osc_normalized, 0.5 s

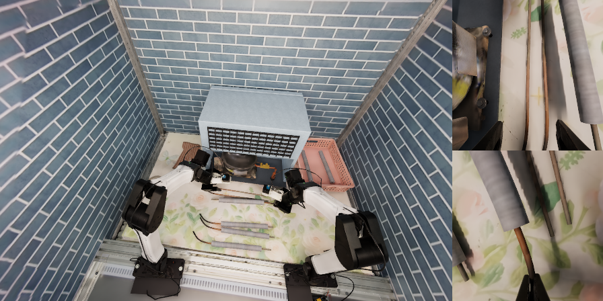R 278 -200 60, 14 32 -94, 92 -39 0, 5. L 354 79 98, 13 -59 -79, -97 9 -23, 52. Camera -92 29 906, 64 3 -77, 4 -100 0

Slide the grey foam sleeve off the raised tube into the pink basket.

[0.163, 0.028, 0.059, 0.017, 0.004, -0.036, 1.00, 0.000, 0.000, 0.000, 0.000, 0.000, 0.000, -0.14]
